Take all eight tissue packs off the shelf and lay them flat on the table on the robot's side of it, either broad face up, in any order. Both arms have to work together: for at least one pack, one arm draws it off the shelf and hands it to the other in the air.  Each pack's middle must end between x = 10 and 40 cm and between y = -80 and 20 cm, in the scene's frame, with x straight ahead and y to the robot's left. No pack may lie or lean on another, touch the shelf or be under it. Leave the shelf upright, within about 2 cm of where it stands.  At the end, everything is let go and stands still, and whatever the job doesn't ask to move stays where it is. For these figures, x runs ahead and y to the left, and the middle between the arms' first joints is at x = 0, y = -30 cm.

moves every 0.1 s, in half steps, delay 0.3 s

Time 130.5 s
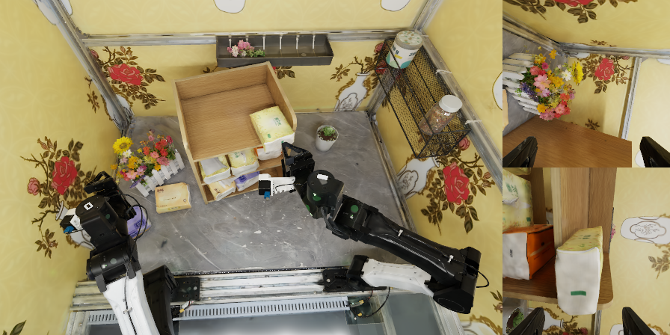C560 R522652356462515591491401513063 L404662335460536584484407532088

R502492498508502506500
R502504498
R502512498
R502516498
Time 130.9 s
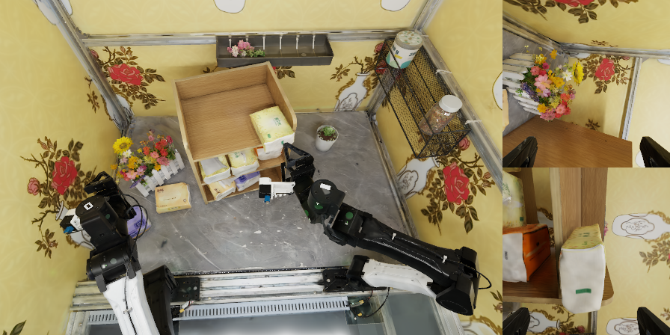C560 R522654356463504593496400503088 L404662335460537584483407533088

R502514498
R502510498
R500504498
hold
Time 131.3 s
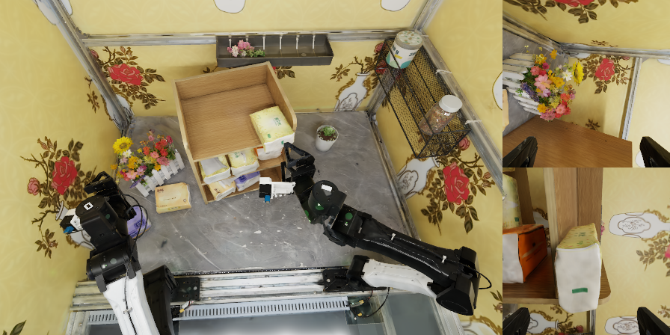C560 R522654356463503593497400502088 L404662335460537584483407533088

hold
hold
hold
R498502508
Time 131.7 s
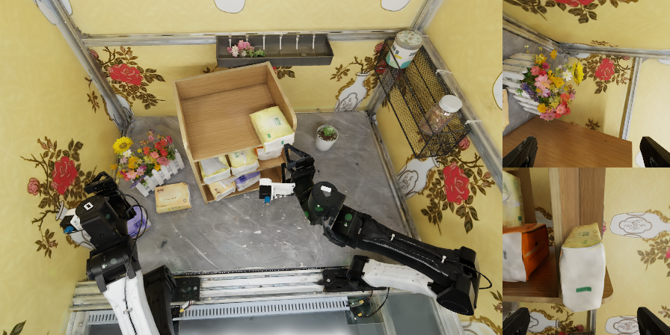C560 R523655355463503593497400502088 L404662335460537584483407533088

R495502514498500498500
R488502531
R482502545494498498500
R477496559
R473484559496496502500
R473484553496494504500
R474484549496494504500
R478488535498494504495
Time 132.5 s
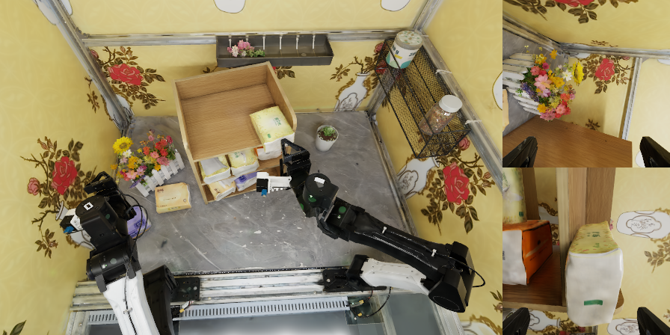C560 R521657362465507594493400505088 L404662335460537584483407533088

R483490523498494504495
R487492511500496504490
R492490510502496506490
R494490508502498506490
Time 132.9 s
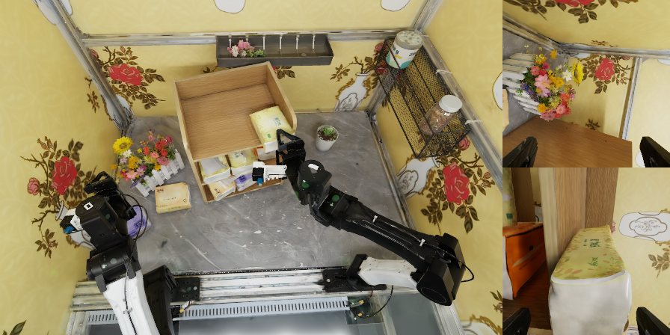C560 R519657369465509593493400506085 L404662335460537584483407533088

R494492508502498506490
R496492506500498504490
R496492504500498502490
R496492504500498502490
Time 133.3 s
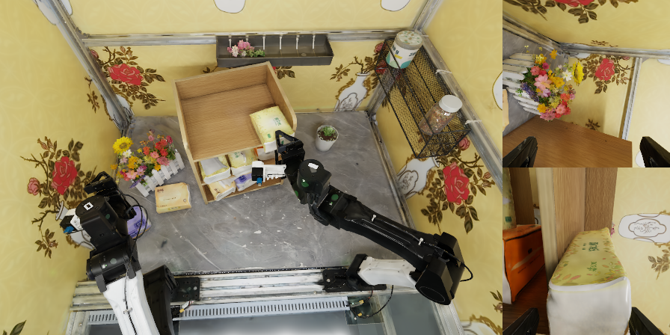C560 R518656369464508593494400506071 L404662335460537584483407533088

R496492504500498502490
R498490504500498502490
R498490504500498502490
R498490504500498502490
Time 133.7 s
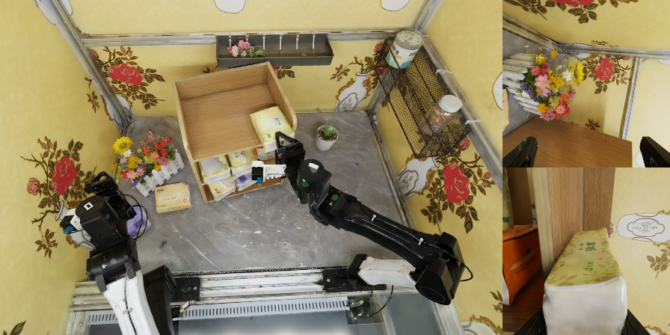C560 R518656369464507593494400505056 L404662335460537584483407533088

R496490504500498502490
R496490504500498502490
R496490504500498502490
R498488504500500504490
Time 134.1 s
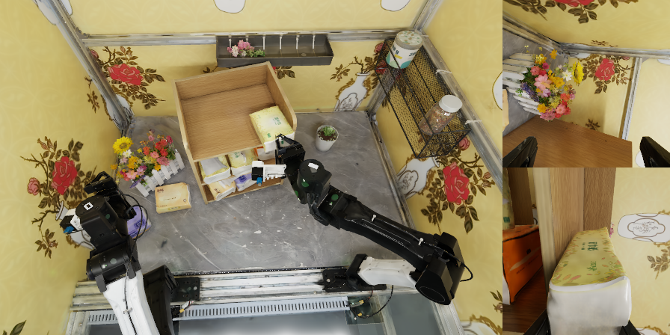C560 R518656369464507593494400505047 L404662335460537584483407533088

R498488504500500504495
R500494504500500502495
R500500502500500502495
R500504502500500500505
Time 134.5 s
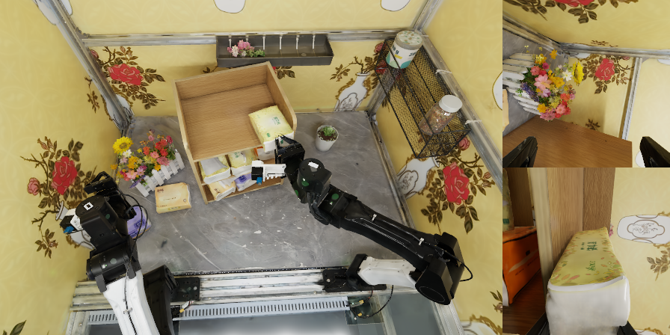C560 R518656369463507593494400506044 L404662335460537584483407533088

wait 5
R505498484
R509496470
R521492433
R533490401
R552496376498506500500
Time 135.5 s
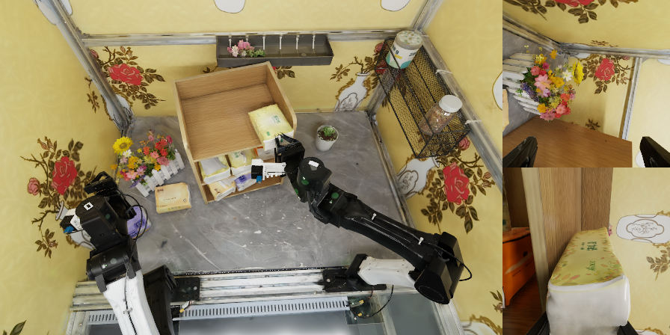C560 R517655369463507593495400505044 L404662335460537584483407533088

R568506373494512498500
R600538411484530491500
R626564452475546485500
R652592495467560480500
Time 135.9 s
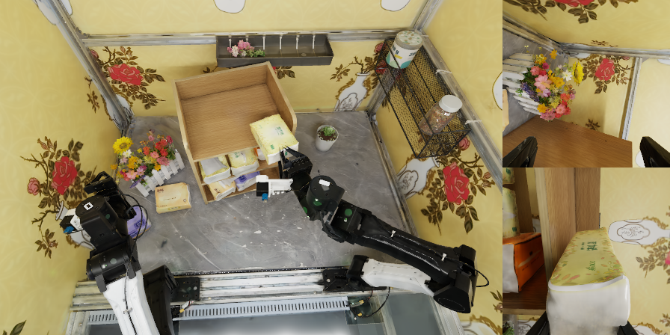C560 R519651356459504591497400503044 L404662335460537584483407533088

R664608514465564476500
R665614520469558480500
R667616524475550483500
R659620522479540487500
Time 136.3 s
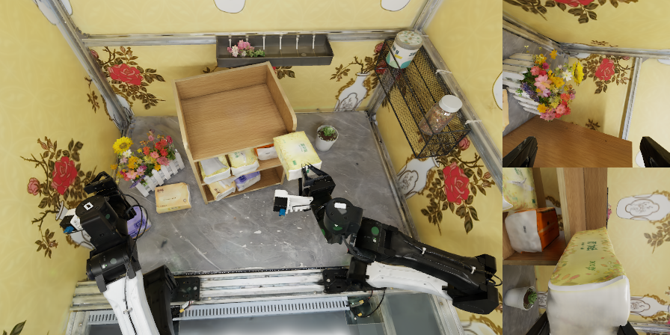C560 R533653344470511595500401511044 L404662335460537584483407533088

R643614521481530489500
R629612522480522493500
R619610526482516493500
R603618529482508495500
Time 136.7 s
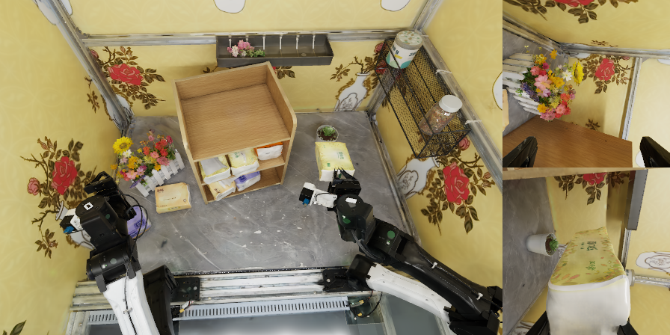C560 R564670349504524597502403524044 L404662335460537584483407533088

R585614530488500497500
R573610532492494502500
R568608533496492502500
R569604531500490502500
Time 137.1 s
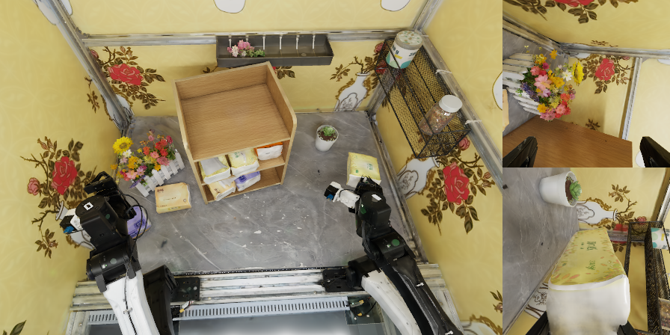C560 R590689352526535590507406534044 L404662335460537584483407533088

R569598527502490500500
R549576528510488496500
R530554536516486493500
R508526538520484491500
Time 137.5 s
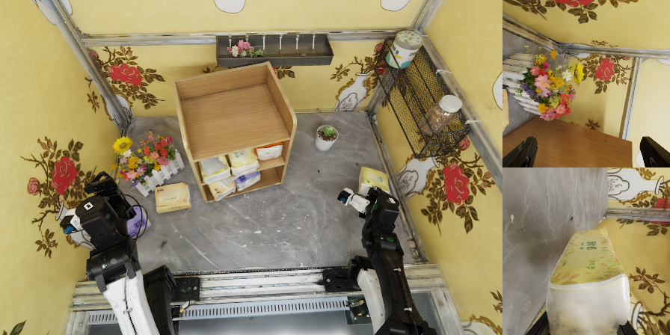C560 R607713354532546583515411544044 L404662335460537584483407533088

R502510536523486489500
R497512520508490494521
R495512512500492498521
R494516504490494500531
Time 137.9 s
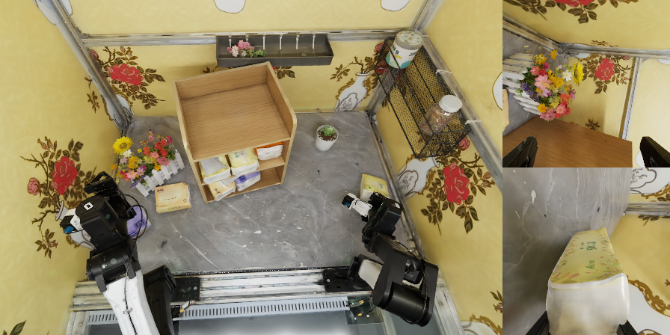C560 R614727357530548582516412546044 L404662335460537584483407533088

R496516506486496501518
R496520504486496501516
R494528496484498503507
R493534488482498503500
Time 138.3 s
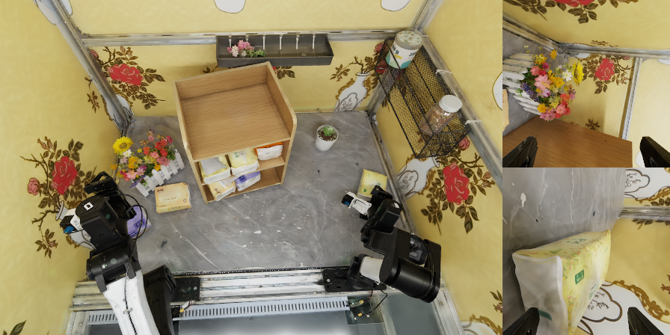C560 R614727360529545585513411543077 L404662335460537584483407533088

R491532488484498503500
R492526490486498501500
R492524490488498501500
R492524490488498501500
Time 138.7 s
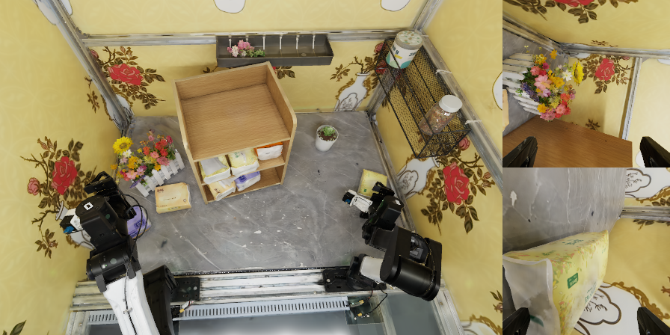C560 R615727361528547584514411544088 L404662335460537584483407533088

R492520492490498502500
R494514494494498502500
R498508496
hold
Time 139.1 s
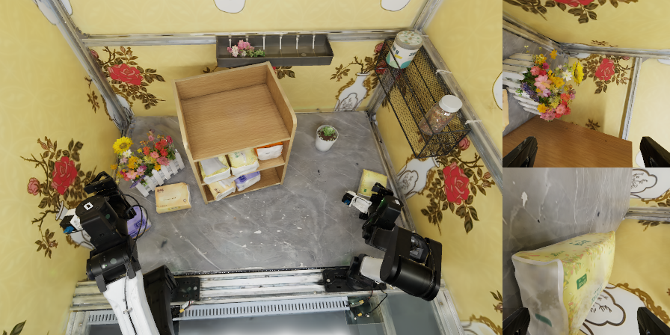C560 R614729361527549583514413547088 L404662335460537584483407533088

hold
hold
hold
R500500498496500502500
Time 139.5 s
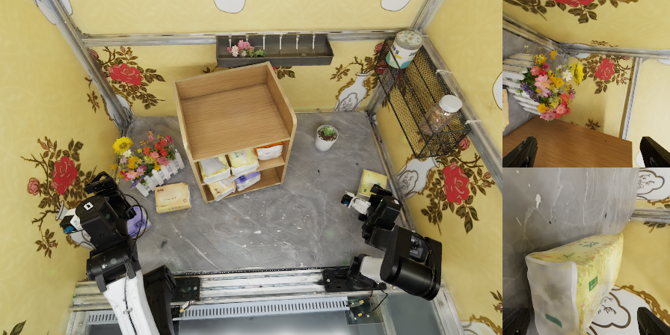C560 R614731360527551581514414550088 L404662335460537584483407533088

R498502498492500502500
R496502496484500505500
R498500494478500507500
R497492486472500509500
R493490476468500508500
R486464463472500509500
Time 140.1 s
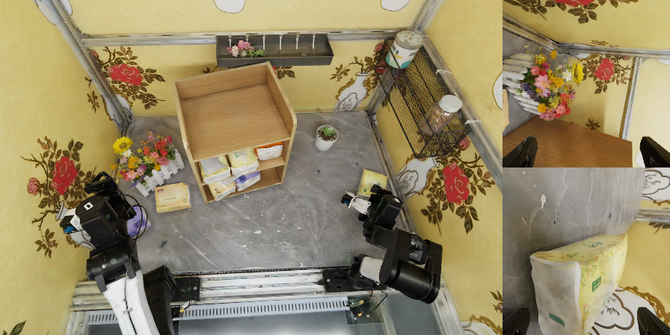C560 R614731360526555580515416552088 L404662335460537584483407533088

R482442453476500507500
R458438466484492503500
R435446483490482502500
R398480505494466502495
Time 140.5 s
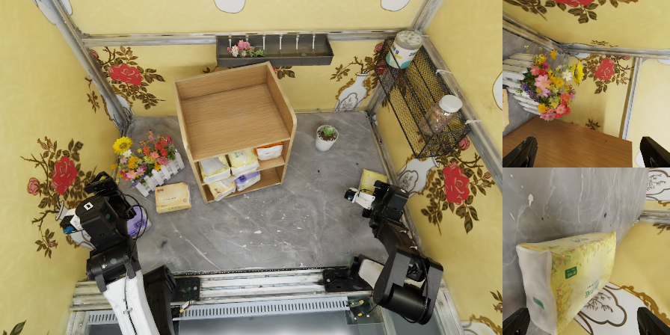C560 R614723360524562575517421559088 L404662335460537584483407533088

R379496524502460500495
R356494535512452501490
R346486539522450501490
R338482530528450503490
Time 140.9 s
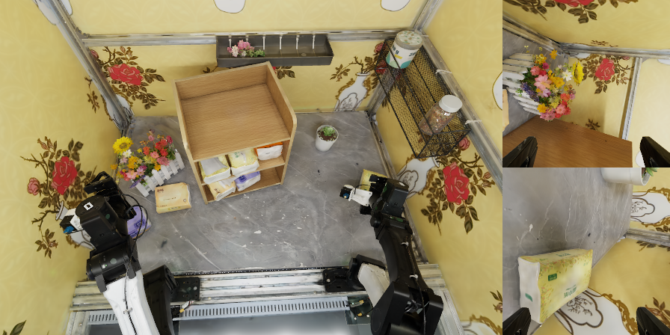C560 R602712360514562578507421561085 L404662335460537584483407533088

R335478522530450505490
R330470506534452510490
R326464496533452514490
R333466482533456518490
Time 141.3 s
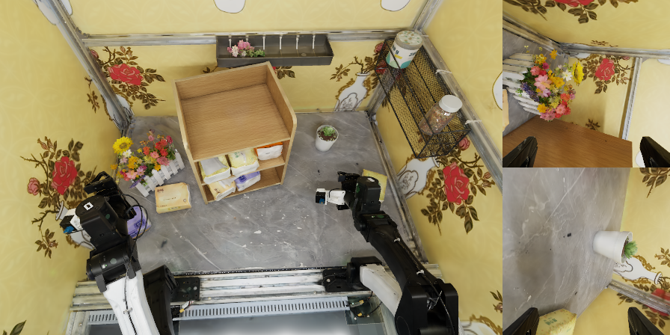C560 R574712364486557581487418555071 L404662335460537584483407533088

R341468478529462519490
R347480479525476517490
R347486483521488517490
R349492485519500517490
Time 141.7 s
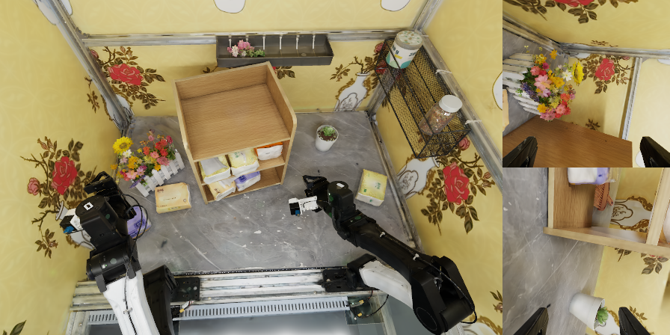C560 R544711361458547578475412539056 L404662335460537584483407533088

R348482493519510519490
R346474487521516523490
R349476477519518523490
R375484484515518523490
